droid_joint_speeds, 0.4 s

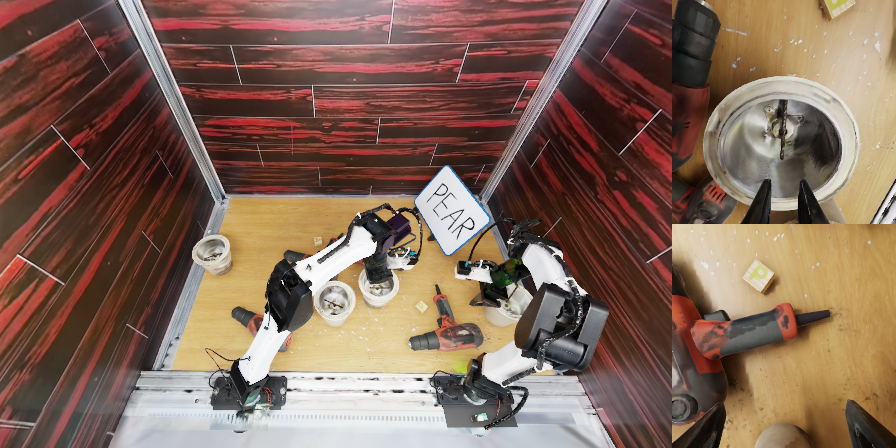R joints -25 89 65 -71 -22 -103, 246 -342 111, 6 39 -92, 98 -20 -2, 83. L joints -52 127 124 -81 4 29, 272 -55 142, 2 -11 -99, -99 -17 0, 17. Camera -134 62 897, 63 0 -78, 0 -100 -1

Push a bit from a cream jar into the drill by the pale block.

[0.10, 0.01, -0.06, -0.07, 0.36, -0.22, 0.10, 0.00, 0.00, 0.00, 0.00, 0.00, 0.00, 0.83]
